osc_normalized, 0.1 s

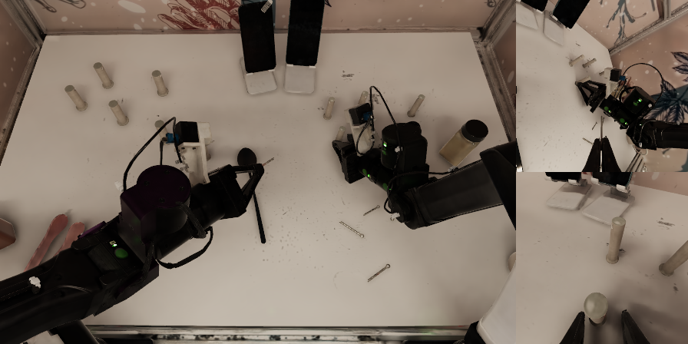R 415 -145 24, 77 38 -52, 45 -89 1, 34. L 265 38 187, 66 -69 -30, -21 -55 81, 2. Camera 9 30 700, 44 1 -90, 1 -100 -1

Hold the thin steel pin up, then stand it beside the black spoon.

[0.000, 0.002, 0.003, 0.000, 0.000, 0.000, 0.25, 0.000, 0.000, 0.000, 0.000, 0.000, 0.000, 1.00]
